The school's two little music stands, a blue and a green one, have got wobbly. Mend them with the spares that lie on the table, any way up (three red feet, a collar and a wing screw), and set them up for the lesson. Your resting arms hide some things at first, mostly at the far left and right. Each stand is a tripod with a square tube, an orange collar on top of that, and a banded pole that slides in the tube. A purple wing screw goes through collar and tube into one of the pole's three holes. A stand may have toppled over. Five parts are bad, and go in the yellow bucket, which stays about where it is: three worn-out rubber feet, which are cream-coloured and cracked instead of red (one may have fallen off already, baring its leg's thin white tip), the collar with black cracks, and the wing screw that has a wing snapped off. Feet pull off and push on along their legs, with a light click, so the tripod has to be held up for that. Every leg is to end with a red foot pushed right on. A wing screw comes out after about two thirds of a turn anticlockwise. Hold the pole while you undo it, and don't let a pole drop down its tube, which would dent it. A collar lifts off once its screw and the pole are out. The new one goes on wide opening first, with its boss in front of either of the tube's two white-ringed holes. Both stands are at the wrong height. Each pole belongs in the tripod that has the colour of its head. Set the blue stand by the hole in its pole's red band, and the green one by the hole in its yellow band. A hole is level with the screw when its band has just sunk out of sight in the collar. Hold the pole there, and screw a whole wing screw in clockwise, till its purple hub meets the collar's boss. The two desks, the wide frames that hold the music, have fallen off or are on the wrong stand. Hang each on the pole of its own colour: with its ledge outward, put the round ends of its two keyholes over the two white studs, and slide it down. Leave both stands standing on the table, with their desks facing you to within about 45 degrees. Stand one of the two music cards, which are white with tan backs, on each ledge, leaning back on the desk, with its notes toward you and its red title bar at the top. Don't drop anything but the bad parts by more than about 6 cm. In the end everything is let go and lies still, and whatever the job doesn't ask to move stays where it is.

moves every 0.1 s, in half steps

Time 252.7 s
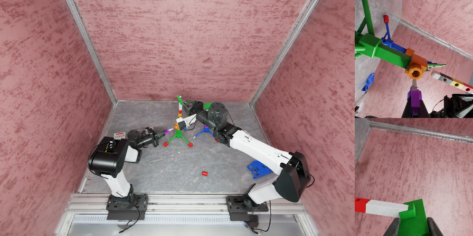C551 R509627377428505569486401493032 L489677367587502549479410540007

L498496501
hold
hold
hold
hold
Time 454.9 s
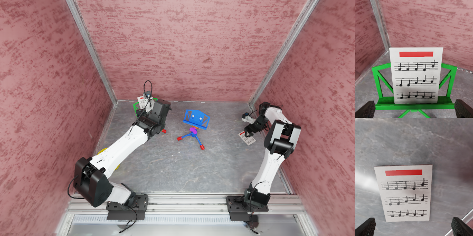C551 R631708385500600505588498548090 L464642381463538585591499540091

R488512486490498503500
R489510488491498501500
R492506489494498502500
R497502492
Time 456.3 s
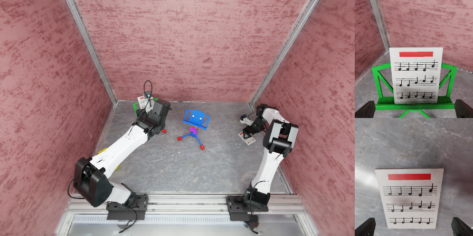C551 R630712384499600501587500549090 L464642381463538585591499540091

R496534498
R496528498
R496526498
R496524498
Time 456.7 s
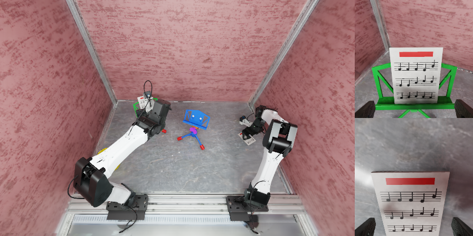C551 R629715384499600501587500549090 L464642381463538585591499540091

R495528496
R495528493
R497524495
R497518495
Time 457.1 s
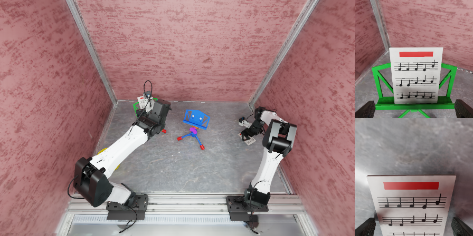C551 R629718384499600501587500549090 L464642381463538585591499540091

R496514498
R495512496
R497510495
R497510495
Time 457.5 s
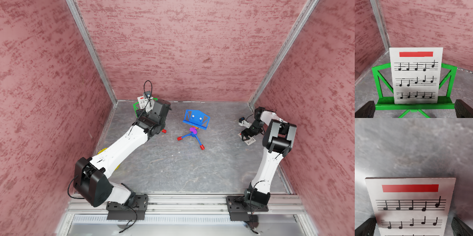C551 R629718384499600501587500550090 L464642381463538585591499540091

R497508495
R499506498
R498506497
R498506497
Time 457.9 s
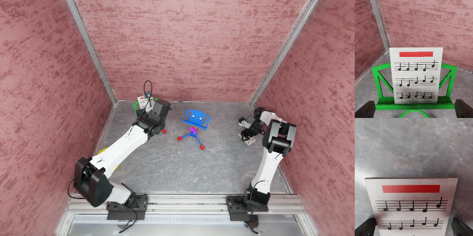C551 R629718384500600501587500550090 L464642381463538585591499540091

R498504497
R498504497
R498504497
R498504497
R497504495
R497506495
R498504497
R498504497497500502481
R498504497497500502481
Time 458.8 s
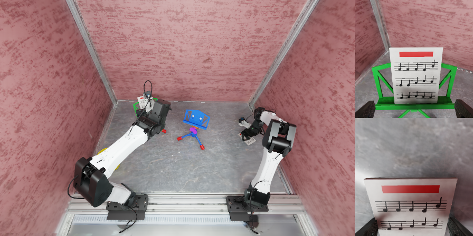C551 R629719384500600501587499550079 L464642381463538585591499540091

R498504497497500502489
R499504498500500503494
R499504498500500503494
R497504500498500501494
R499504498498500501504
R499504498
R499504498
R499504498
R499504498
R497504500
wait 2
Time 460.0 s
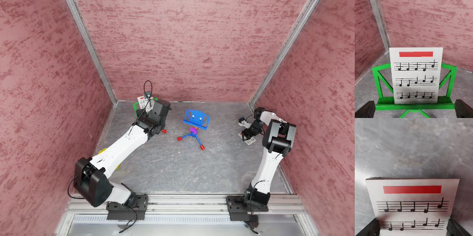C551 R629719384500600501587499550077 L464642381463538585591499540091

hold
hold
R499504498
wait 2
R496476498 L471480491505494497500
R495450496498500504500 L444460483511488495500
R476420497509504506500 L421440475516482491500
R461390503522510507500 L405426466522478489500
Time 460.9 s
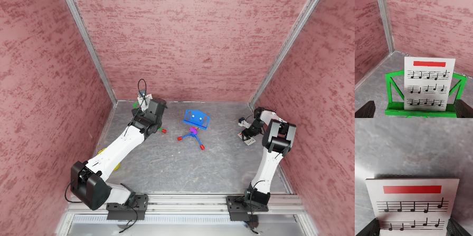C551 R627717382496600498587504549077 L457637380459535584589495545091

R447376505535514505500 L411430465520480491500
R437360508544518503500 L421442468517482493500
R443372513547518501500 L433456474513484494500
R447384515547520501500 L456472482508490497500
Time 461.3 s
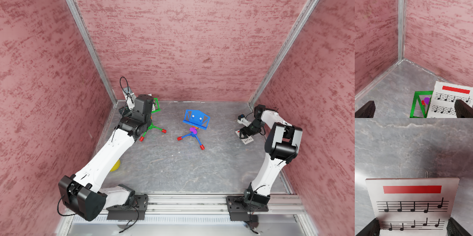C551 R617705379493599509590503543077 L446628377452529583584487553091

R448392513546522502500 L478482489505496497500
R452396512544522503500 L490486490
R448388513546524502500 L491488491
R448386513548524503500 L491488491
